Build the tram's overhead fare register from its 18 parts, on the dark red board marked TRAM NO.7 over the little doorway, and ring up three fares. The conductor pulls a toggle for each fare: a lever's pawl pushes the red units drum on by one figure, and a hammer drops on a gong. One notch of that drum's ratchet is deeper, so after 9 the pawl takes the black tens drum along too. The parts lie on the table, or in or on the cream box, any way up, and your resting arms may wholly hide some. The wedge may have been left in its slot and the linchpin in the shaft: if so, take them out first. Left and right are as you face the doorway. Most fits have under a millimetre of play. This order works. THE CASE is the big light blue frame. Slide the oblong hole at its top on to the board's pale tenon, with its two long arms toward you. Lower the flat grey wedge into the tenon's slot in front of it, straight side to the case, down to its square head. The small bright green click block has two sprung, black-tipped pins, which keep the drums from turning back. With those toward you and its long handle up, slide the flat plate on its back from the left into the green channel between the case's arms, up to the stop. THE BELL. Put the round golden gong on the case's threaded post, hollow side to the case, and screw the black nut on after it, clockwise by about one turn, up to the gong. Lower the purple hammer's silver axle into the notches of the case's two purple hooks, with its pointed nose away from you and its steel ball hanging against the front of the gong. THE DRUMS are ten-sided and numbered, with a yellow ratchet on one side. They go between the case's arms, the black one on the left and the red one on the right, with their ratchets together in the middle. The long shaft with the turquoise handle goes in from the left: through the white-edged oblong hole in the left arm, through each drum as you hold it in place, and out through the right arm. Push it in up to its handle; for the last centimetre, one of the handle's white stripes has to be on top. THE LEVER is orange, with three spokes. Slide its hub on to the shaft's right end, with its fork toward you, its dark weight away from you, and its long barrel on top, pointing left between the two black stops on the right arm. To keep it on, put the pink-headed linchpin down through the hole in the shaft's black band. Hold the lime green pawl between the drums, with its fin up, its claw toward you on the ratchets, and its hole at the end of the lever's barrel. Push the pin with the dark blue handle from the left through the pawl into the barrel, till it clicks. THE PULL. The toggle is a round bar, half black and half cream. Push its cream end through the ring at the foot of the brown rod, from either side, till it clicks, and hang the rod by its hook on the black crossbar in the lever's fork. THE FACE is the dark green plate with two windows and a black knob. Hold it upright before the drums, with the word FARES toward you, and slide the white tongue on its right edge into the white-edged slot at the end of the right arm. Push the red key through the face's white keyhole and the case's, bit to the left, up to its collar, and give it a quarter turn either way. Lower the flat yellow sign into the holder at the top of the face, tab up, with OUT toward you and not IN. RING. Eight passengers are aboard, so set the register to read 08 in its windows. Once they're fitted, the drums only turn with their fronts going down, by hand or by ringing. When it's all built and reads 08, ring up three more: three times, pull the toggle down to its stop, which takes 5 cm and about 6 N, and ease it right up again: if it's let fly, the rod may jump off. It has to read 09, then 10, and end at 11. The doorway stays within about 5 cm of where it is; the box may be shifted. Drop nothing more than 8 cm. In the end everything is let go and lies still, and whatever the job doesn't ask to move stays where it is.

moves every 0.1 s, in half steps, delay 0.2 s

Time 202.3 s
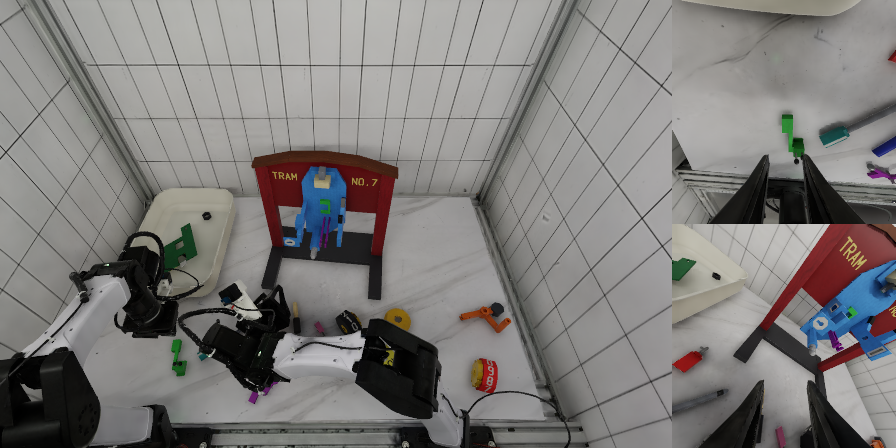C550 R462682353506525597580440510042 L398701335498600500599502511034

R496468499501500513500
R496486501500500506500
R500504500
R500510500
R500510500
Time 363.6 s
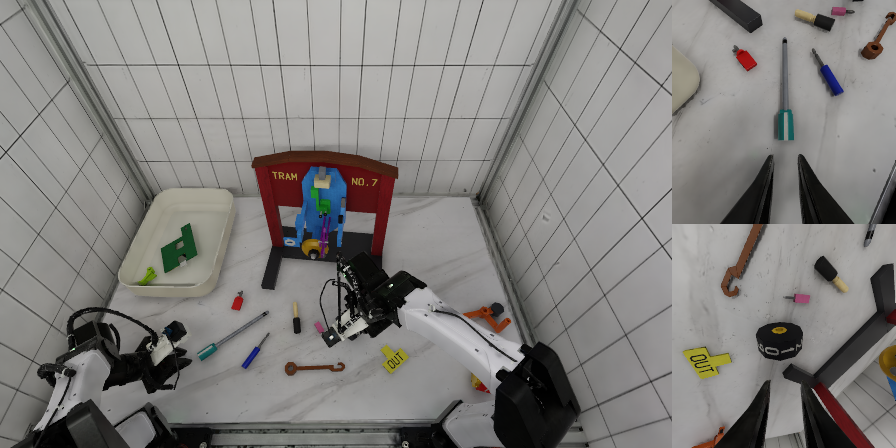C550 R513694345482593531442464573029 L412709324551574543564500423024

R494522486485494500500
R494524486485494500500
R494522486485494500500
R496518486487496501500
R499510489491498502500
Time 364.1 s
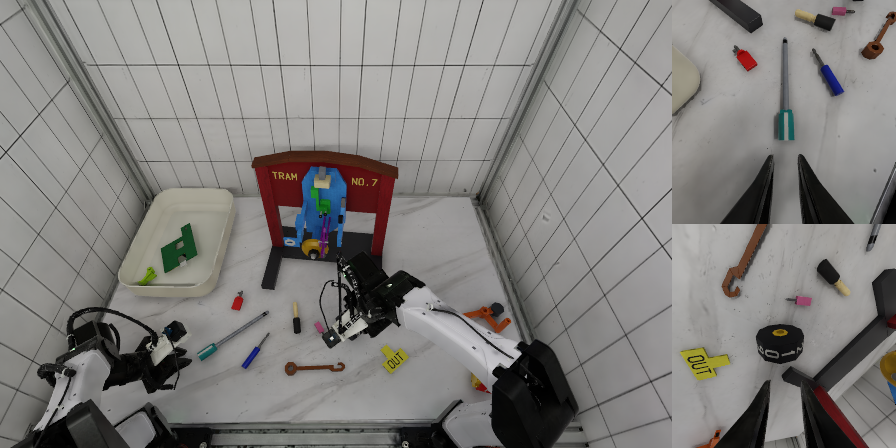C550 R512695345481594529440465572029 L412709324551574543564500423024

R502504492
R504504495
R504504495
R503502497
hold
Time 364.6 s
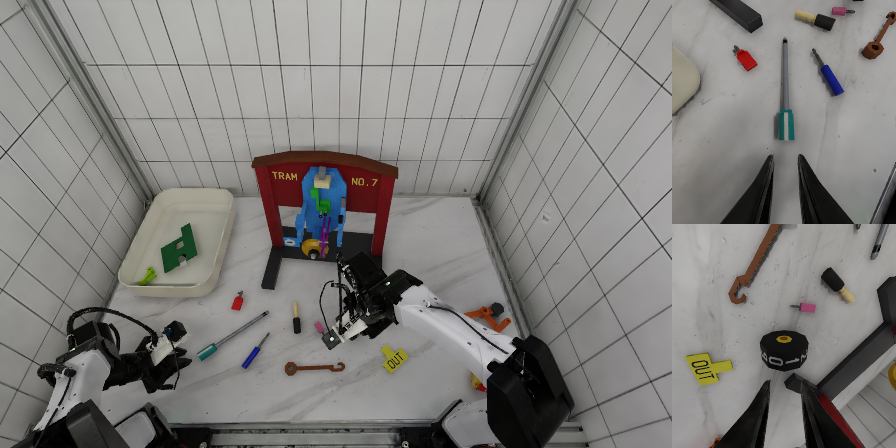C550 R512697343480595525440468573029 L412709324551574543564500423024

hold
hold
hold
R499508502501500498540
R497514503501500498540
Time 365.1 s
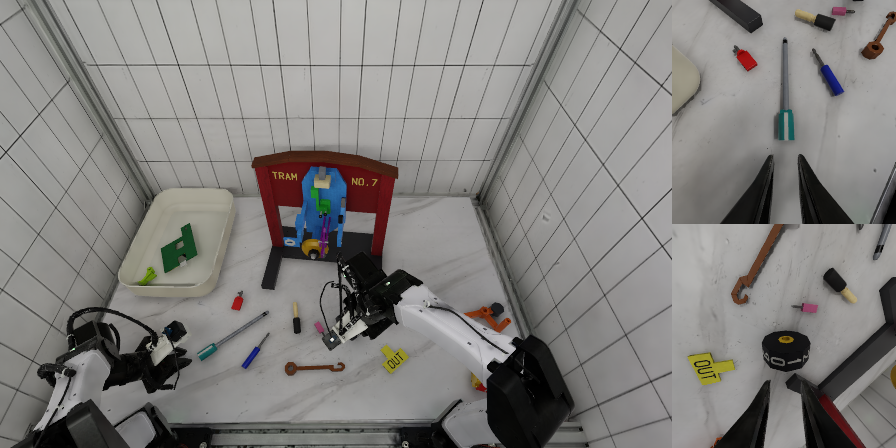C550 R512697343480595524440468573029 L412709324551574543564500423024

R496520505501500498538
R493520510502500501517
R490518514504500501509
R489516516505498504500
R487518515505498504500
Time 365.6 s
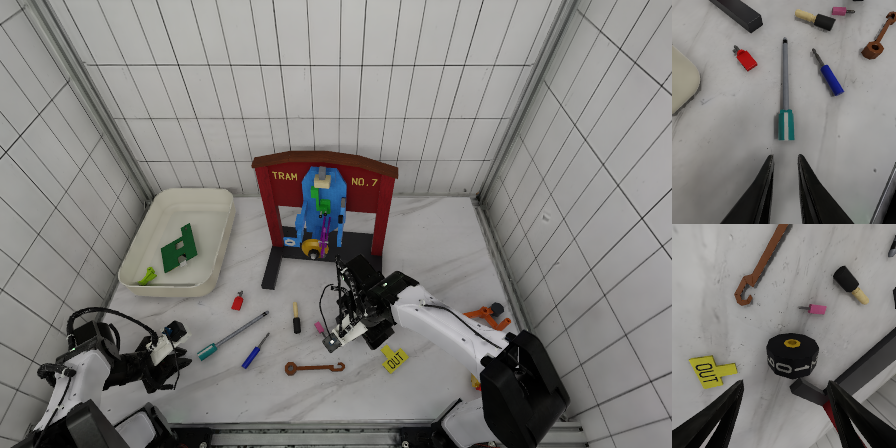C550 R512701343482596522439472574085 L412709324551574543564500423024

R487522517505498504500
R484524519505500504500
R484524519505500504500
R483522518505500504500
R483520516507498504500
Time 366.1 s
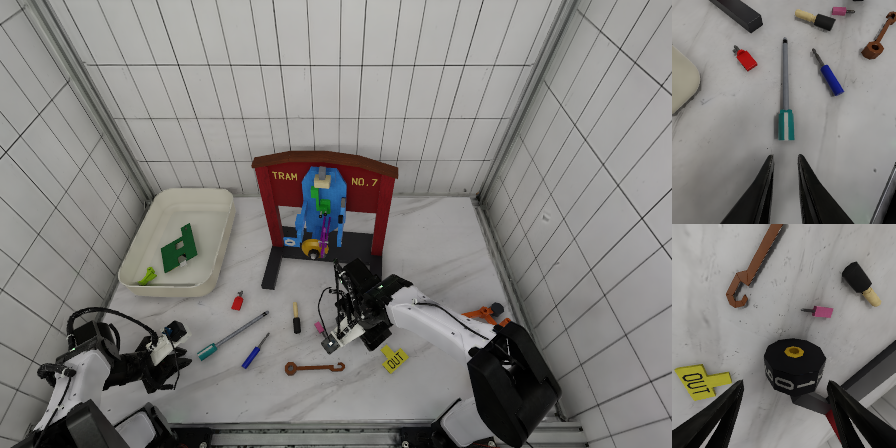C550 R511706344482596522438472574085 L412709324551574543564500423024

R484512514507498504500
R486510513505500504500
R488512513
R488516513
R489512511
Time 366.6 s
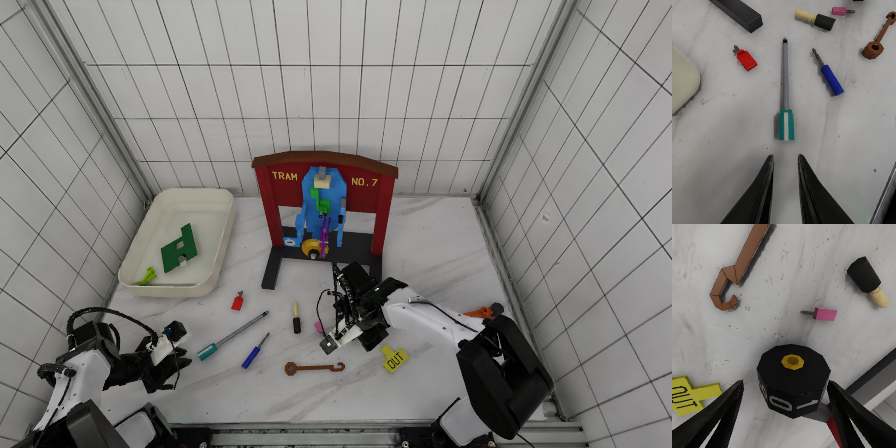C550 R510710345482596522439471573085 L412709324551574543564500423024

R489510511505500504500
R489510511505500504500
R491508510
R492504508
R492498508
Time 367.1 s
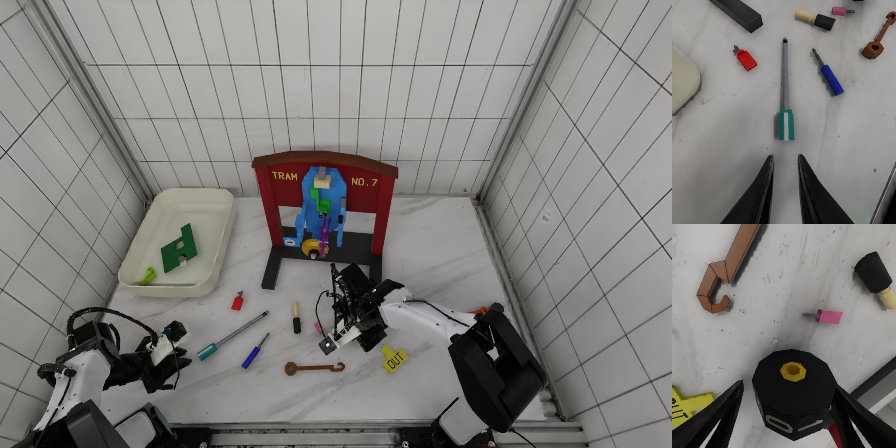C550 R510712346482596522439471573085 L412709324551574543564500423024

R492496508
R492498506
R492496506
R494498507
R495498503
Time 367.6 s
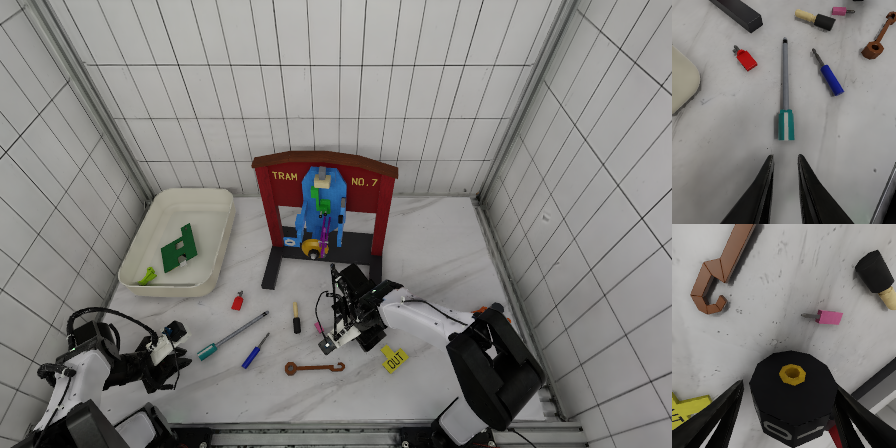C550 R509713346481596523439470573085 L412709324551574543564500423024

hold
hold
hold
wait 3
R502500501500500500460
R502500501500500500460
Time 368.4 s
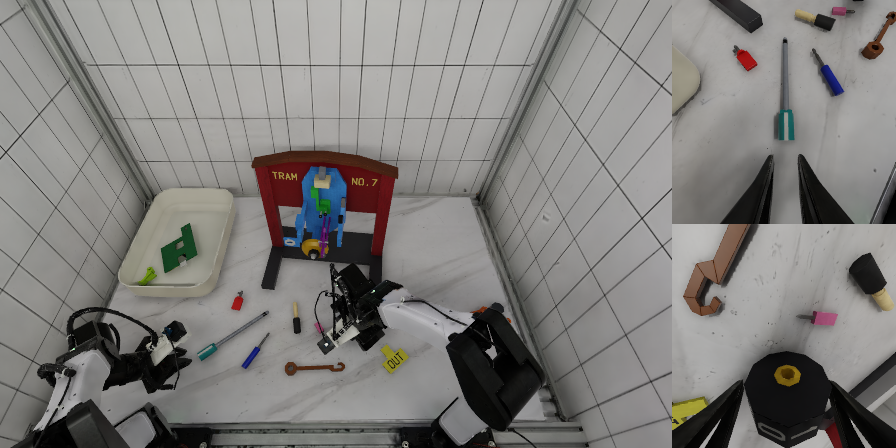C550 R508713347480595524439469573085 L412709324551574543564500423024

R502500501500500500460
R502500501500500500460
R502500501500500500460
hold
hold
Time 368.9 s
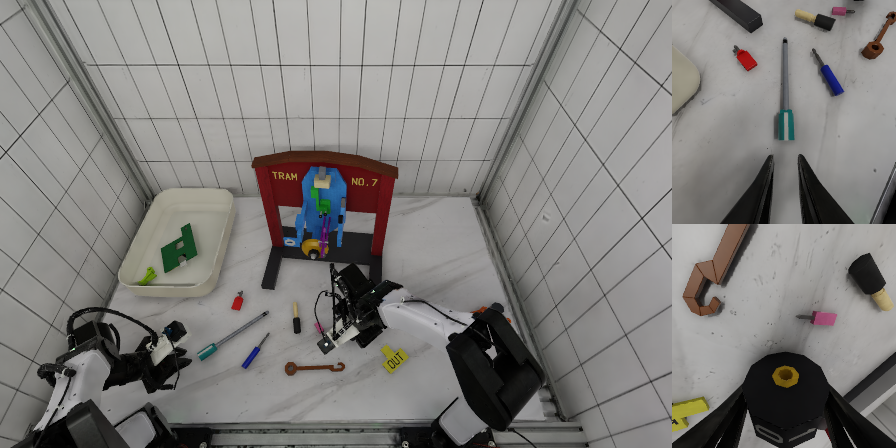C550 R508713347480595524439469573069 L412709324551574543564500423024

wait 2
L507508504501500498514
L514516508501500498514
L520522512502500499508
L520522518
L516518523
L511516526506496500500
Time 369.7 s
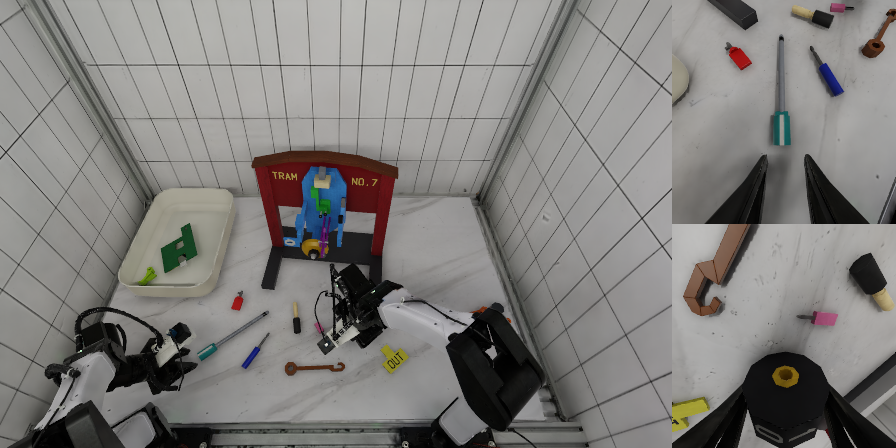C550 R508713347480595524439469573069 L414712324552574542563499423037

L504510524506496502500
L502508521504496501500
L503508519
L506512516
L504510514
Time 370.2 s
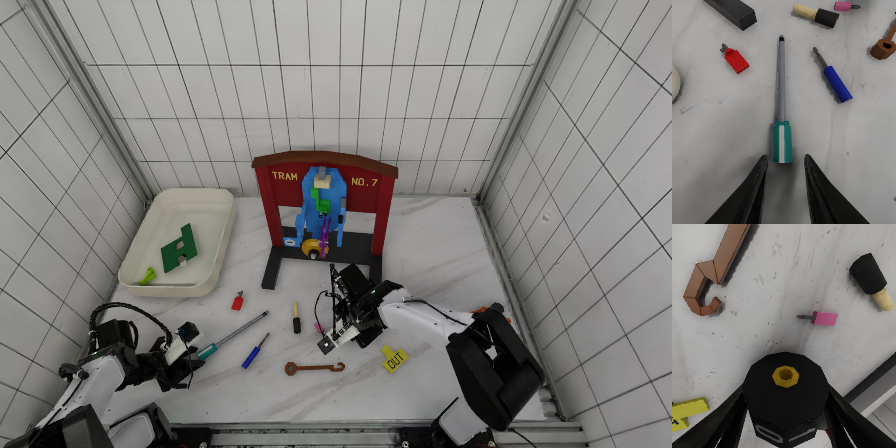C550 R508713347480595524439469573069 L417715327553573543563500423037

L504510516
L504510516
L501510513
L499506510
L495502509
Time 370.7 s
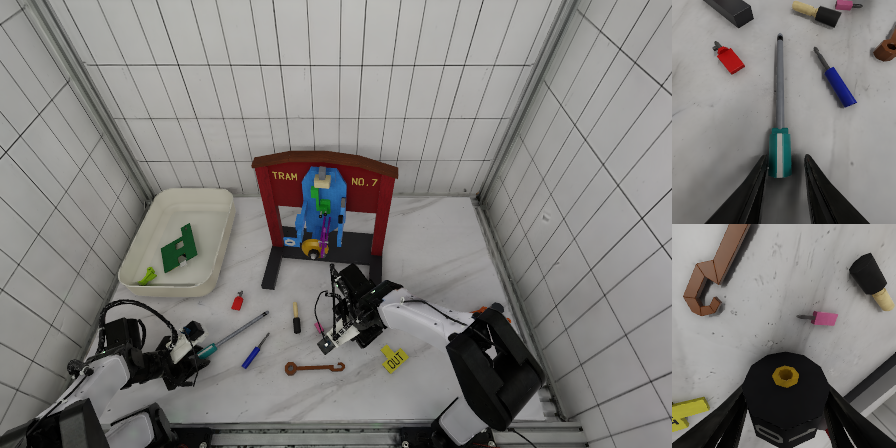C550 R508713347480595524439469573069 L419717328554573542563498423037

L498500508
L498500506
L499502504
L497500503
hold
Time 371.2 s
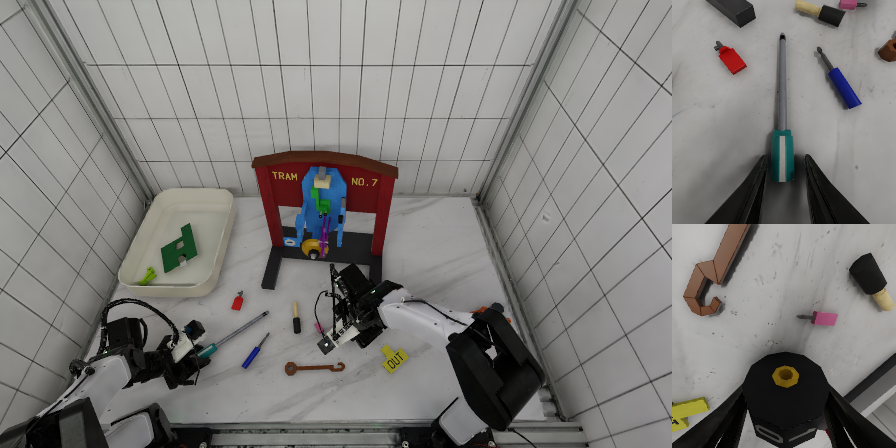C550 R508713347480595524439469573069 L419718329553573543564499423037

hold
hold
L499500502502500501462
L500500500502500501462
L500500500502500501479
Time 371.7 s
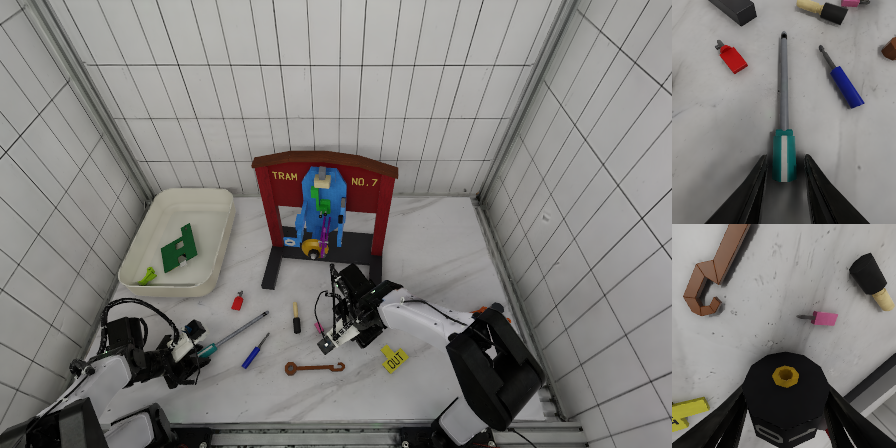C550 R508713347480595524439469573069 L418718329552573543564500423029

L502500501500500500479
L502500501500500500479
hold
hold
hold
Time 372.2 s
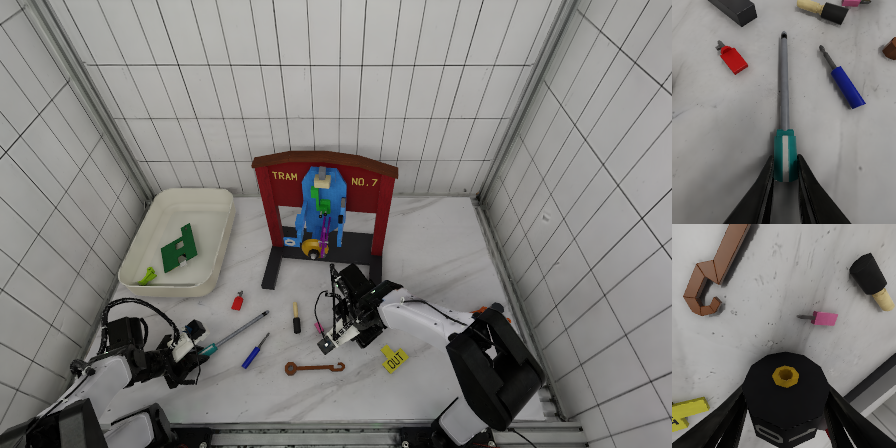C550 R508713347480595524439469573069 L419718329552573544564500423021

hold
R500486500 L500484500
R500472500 L501470498
R498452499501502498490 L499448502
R495434505 L498428508502502499490
R480410511513510497490 L498404529508510500490
R472400513521516491490 L498390543512518501490
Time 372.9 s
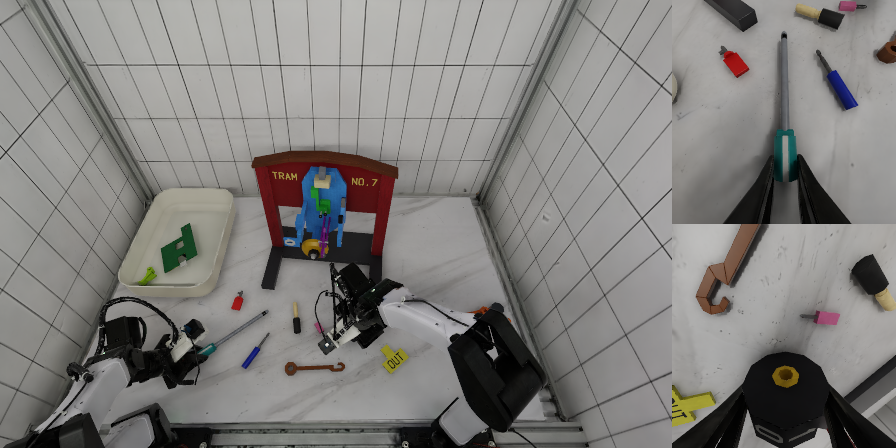C550 R509711346481596523438471573069 L418714329551574544564501424021

R462396510530526488490 L500378558518528503490
R462398516537534487490 L502374567522534504490
R469402522542542491490 L508376569524538503490
R475406528543546495490 L510374567529540502490
R476412535546546500490 L512372568531540500490
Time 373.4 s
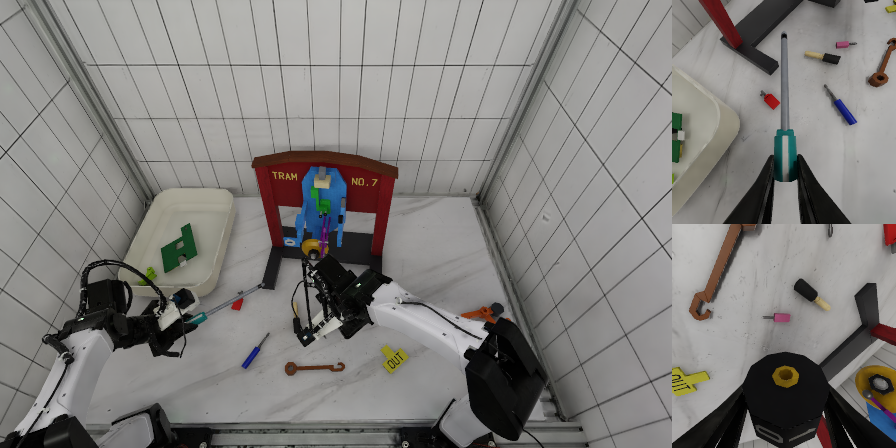C550 R499693347485591538441461571069 L416693341552572546555513418021

R475418537547546503490 L512376570531540500490
R473424538548544507490 L512390568531542500490
R472422540549542511490 L513402566531540500490
R472420542550542516490 L512414568531540500490
R471418546552540521490 L514422570533540501490
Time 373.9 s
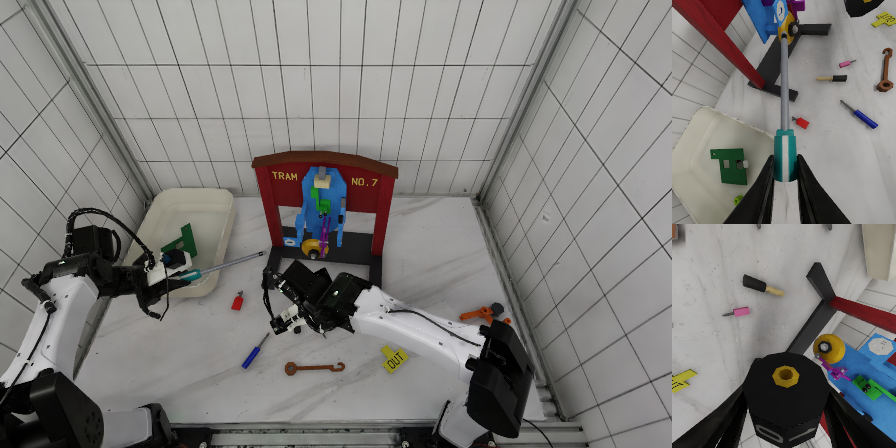C550 R491678350493579561455443568069 L415671357558567547535531412021

R471422546551538525490 L514436577535540499490
R472424548551536527490 L513448578535540499490
R478436542543530524490 L515464558528532497490
R478436542542530526490 L519476559530532498490
R480436540542530528490 L524482565532534498490
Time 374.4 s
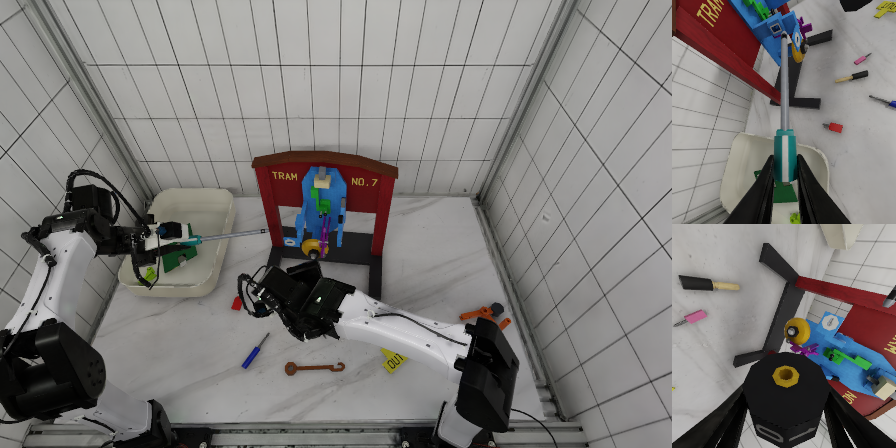C550 R486668355500561579471424559069 L414660374564561546515549414021

R482444536537524525490 L519482557528528497490
R487444540536524527490 L522492564530528498490
R493444542538526527490 L525498565532528498490
R494454536531524523490 L524492555528524497490
R496460536529524523490 L532500550524520496490
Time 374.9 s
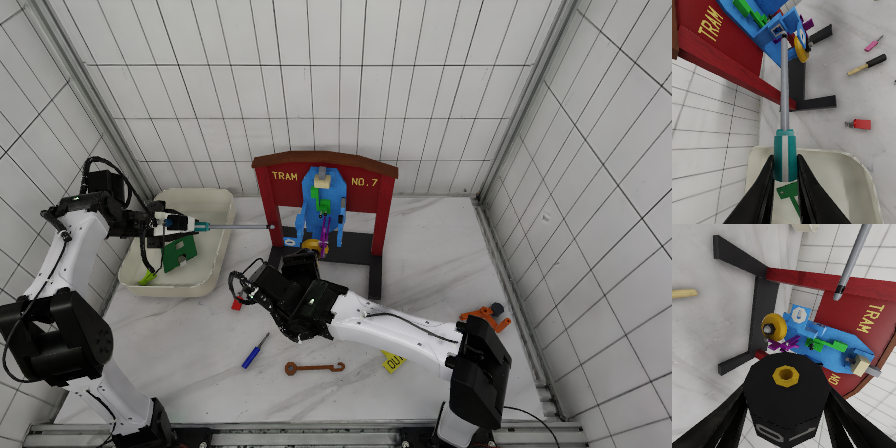C550 R484662360503548588484413547069 L417661385570558543500559420021

R501466535528522520490 L534500541520514495490
R503464534527520522490 L533496536518512495490
R508470540524520519490 L533502532512510493490
R509480542519516514490 L526510526507506491490
R509486544518516511490 L523512521503504490490
